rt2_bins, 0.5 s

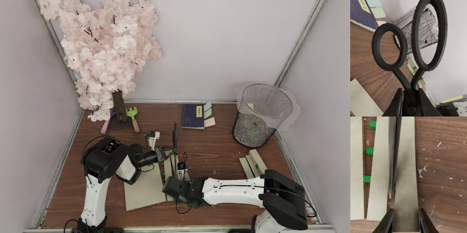R 177 -26 48, 49 9 -87, 20 -98 1, 32. L 344 16 95, 38 -92 -3, -43 -21 88, 22. Camera -148 24 888, 66 -1 -75, 0 -100 2

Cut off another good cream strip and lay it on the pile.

0 129 129 129 130 127 128 255 133 142 128 121 144 127 255
